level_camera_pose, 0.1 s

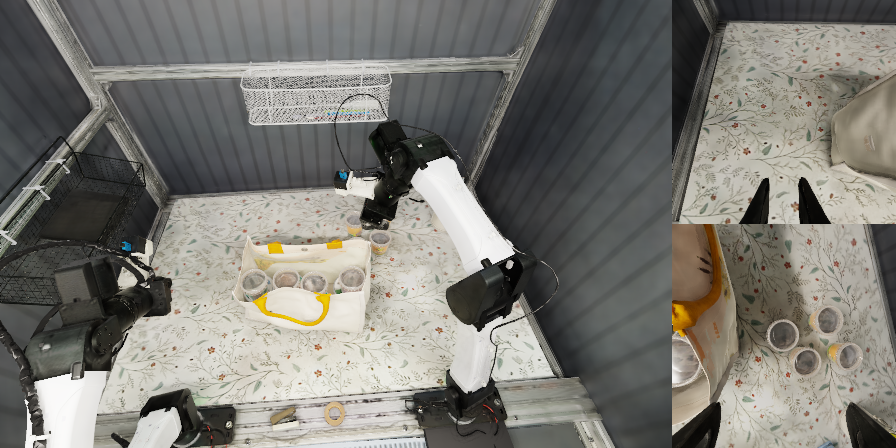R 78 545 501, -28 92 28, 28 -21 94, 81. L -367 563 315, -5 66 75, 100 0 7, 21. Camera 825, -1 76 65, 100 1 0
R520636375472592528528479594081 L408641329495566575600500507021

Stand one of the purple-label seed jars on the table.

R518635365480593531528475593081
